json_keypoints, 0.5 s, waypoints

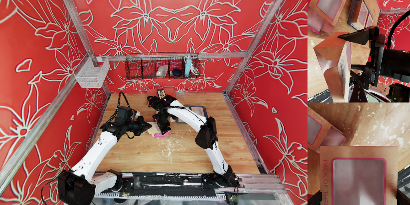R 286 32 150, -8 18 -98, -91 -41 0, 90. L 254 92 231, 29 -79 -55, 21 -50 84, 0. Camera -135 55 868, 67 1 -74, -3 -100 -4
{"right": {"points": [295.4, 10.2, 267.3, 336.0, 54.3, 149.6, 235.4, 9.3, 149.7]}, "left": {"points": [219.1, 186.4, 296.5, 256.1, 87.1, 239.3, 251.9, 97.1, 222.6]}}

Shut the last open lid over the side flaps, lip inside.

{"right": {"points": [295.3, 10.2, 267.5, 334.1, 53.3, 149.7, 236.9, 9.9, 149.9]}, "left": {"points": [216.0, 193.8, 255.1, 255.1, 97.4, 194.4, 250.2, 107.8, 178.0]}}
